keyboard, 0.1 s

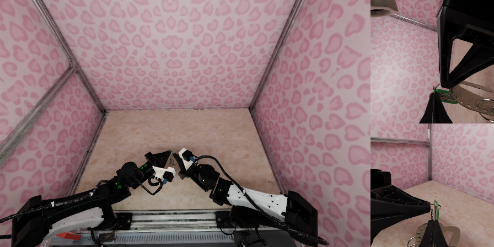R -50 633 332, -73 1 69, 69 0 73, 2. L -85 624 342, 71 1 70, 20 95 -22, 1. Camera 885, -1 77 64, 100 1 0

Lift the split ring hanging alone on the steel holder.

R> r2 x2 L> a1 r1 x1
